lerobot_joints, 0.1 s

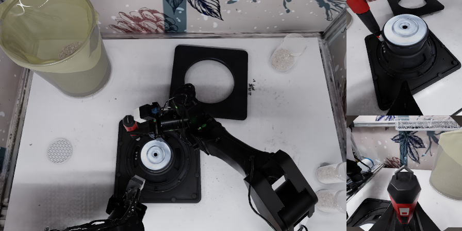R joints 37 124 78 28 -58 -16, 338 132 161, -12 98 -16, 99 13 0, 32. L joints -69 55 19 -17 -30 -33, 162 115 76, 65 -30 -70, -43 -90 -1, 0. Camera 147 2 848, 31 1 -95, 0 -100 -1
{"right_j1.pos": 37.5, "right_j2.pos": 124.4, "right_j3.pos": 77.7, "right_j4.pos": 28.0, "right_j5.pos": -58.4, "right_j6.pos": -15.9, "right_grip.pos": 34, "left_j1.pos": -68.6, "left_j2.pos": 55.3, "left_j3.pos": 18.6, "left_j4.pos": -16.9, "left_j5.pos": -29.6, "left_j6.pos": -33.0, "left_grip.pos": 0}

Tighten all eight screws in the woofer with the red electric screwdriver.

{"right_j1.pos": 37.6, "right_j2.pos": 125.8, "right_j3.pos": 77.1, "right_j4.pos": 23.5, "right_j5.pos": -56.8, "right_j6.pos": -15.5, "right_grip.pos": 0, "left_j1.pos": -68.6, "left_j2.pos": 55.3, "left_j3.pos": 18.6, "left_j4.pos": -16.9, "left_j5.pos": -29.6, "left_j6.pos": -33.0, "left_grip.pos": 0}
